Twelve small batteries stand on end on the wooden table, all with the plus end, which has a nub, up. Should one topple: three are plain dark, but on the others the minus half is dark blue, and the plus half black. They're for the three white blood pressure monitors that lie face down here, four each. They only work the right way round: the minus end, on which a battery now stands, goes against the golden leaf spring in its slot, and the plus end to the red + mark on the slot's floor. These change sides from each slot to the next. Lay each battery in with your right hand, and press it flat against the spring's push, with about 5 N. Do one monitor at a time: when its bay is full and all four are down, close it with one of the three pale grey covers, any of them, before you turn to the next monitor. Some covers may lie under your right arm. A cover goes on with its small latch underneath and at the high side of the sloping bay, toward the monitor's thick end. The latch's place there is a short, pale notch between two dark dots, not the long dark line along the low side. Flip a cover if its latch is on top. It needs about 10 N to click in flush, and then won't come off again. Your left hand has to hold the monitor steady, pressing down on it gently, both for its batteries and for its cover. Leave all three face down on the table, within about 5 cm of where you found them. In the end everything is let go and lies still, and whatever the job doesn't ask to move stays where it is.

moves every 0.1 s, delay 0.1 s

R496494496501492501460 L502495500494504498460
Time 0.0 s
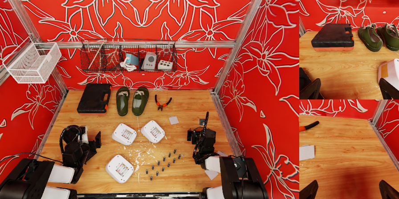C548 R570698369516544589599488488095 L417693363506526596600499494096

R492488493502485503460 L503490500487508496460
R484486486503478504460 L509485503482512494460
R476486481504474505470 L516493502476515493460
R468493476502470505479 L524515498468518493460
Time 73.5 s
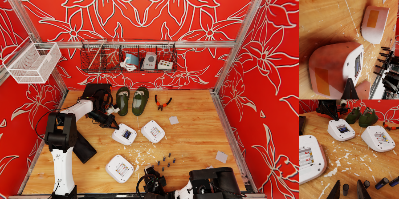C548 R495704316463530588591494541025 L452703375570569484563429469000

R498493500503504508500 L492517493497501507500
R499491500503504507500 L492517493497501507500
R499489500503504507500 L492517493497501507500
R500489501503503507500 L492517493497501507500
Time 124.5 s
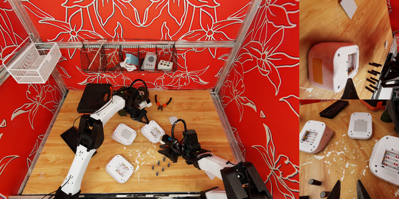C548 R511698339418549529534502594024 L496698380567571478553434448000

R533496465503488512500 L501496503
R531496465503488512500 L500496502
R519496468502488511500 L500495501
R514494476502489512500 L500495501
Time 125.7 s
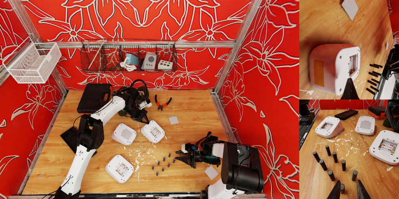C548 R531701332408535520520497598024 L497698380567571478554434448000

R496502490497501507500 L501494500
R496501491497501507500 L501495500
R496499491498501506500 L500495500
R496496492498502506500 L500495500
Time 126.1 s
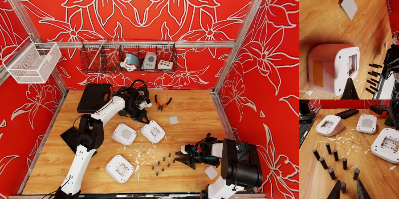C548 R531704332408535519519497598024 L497698380568570478553433448000

R496494491498502506500 L500496500
R497493491497502506500 L500496500
R497492492496502507500 L500497500
R497492492496502507500
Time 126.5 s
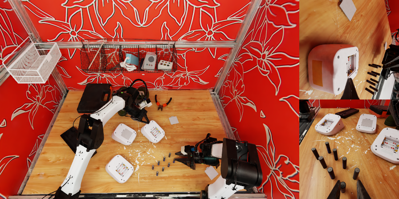C548 R531705332408534519519496598024 L497697380568570478553433447000

R497493492496501506500
R498495493497501504500
R499496496
R500498498
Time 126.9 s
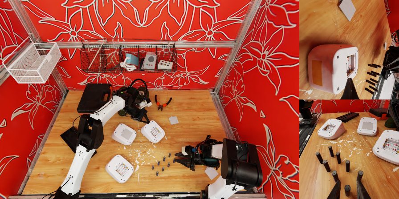C548 R530703330407530519520500598024 L497697380568570479553433447000

hold
hold
hold
hold
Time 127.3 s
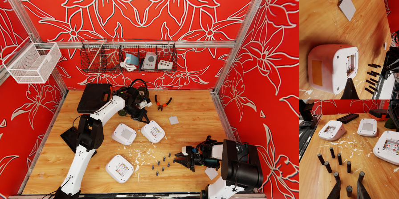C548 R530702329407530520521501598024 L497697380568570479553433447000

R500507501
R500512501
R500515500
R500515500
R500513501
R500513502
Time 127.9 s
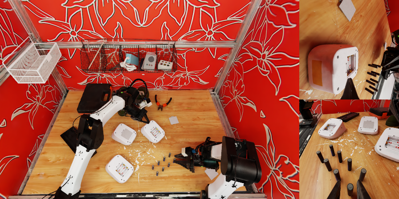C548 R530706329406530519521502598024 L497697380568570479553433447000

R500512501
R500511501
R500511501
R500508501
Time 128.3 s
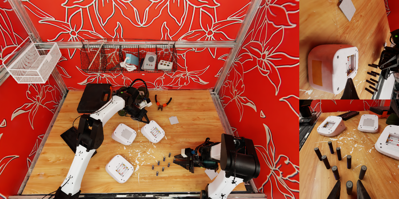C548 R530708329407530519521501598024 L497697380568570479553433447000

R500506500
R500504500
R500504500
R500504500
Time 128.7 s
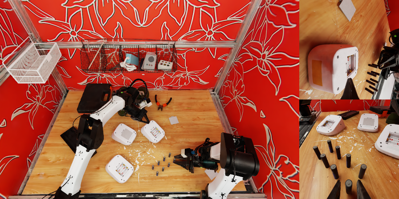C548 R530709330407530520521500598024 L497697380568570479553433447000

R500504500
R499503500
R499502499
hold
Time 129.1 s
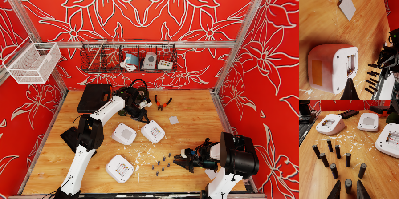C548 R530710330407530520521500598024 L497697380568570479553433447000

hold
hold
R500501500499500500476
R500501500499500500476
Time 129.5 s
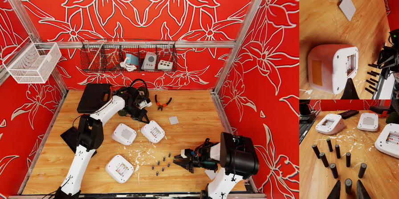C548 R530710330407530520521499598017 L497697380568570479553433447000

R500500500499500500491
R500500500499500500491
R501501500500500500492
R500491500 L500504501
